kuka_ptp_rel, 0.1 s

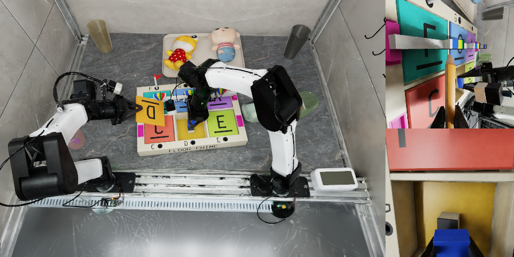R joints 46 116 86 -60 -19 -52, 230 6 59, -24 23 -94, 97 15 -21, 30. L joints 10 65 30 -29 56 -20, 240 202 125, 37 -79 -50, 7 -51 86, 8. Camera -197 -1 840, 45 1 -89, 2 -100 1

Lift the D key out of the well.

R: PTP_REL {A1 -0.05, A2 0.08, A3 0.19, A4 -0.20, A5 -0.12, A6 -0.06}
R: GRIP(0.0)
L: PTP_REL {A1 0.00, A2 -0.09, A3 0.12, A4 -0.03, A5 0.18, A6 -0.01}
L: GRIP(0.0)
